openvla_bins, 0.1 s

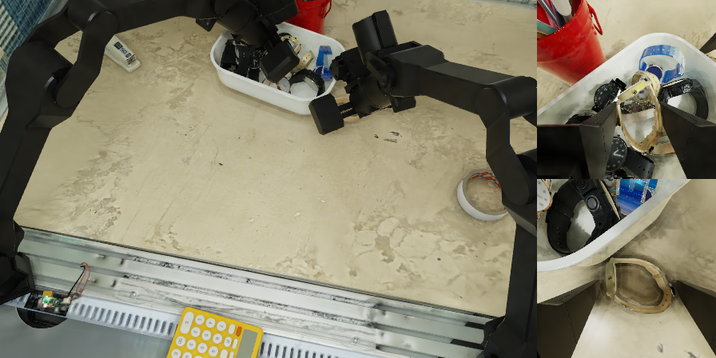R 151 -131 850, -19 7 98, 90 -37 21, 86. L 27 -244 849, 55 15 82, 41 81 -42, 41. Camera 710, 0 -46 -89

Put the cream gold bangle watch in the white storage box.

128 128 128 128 128 128 138 128 128 128 128 128 128 117
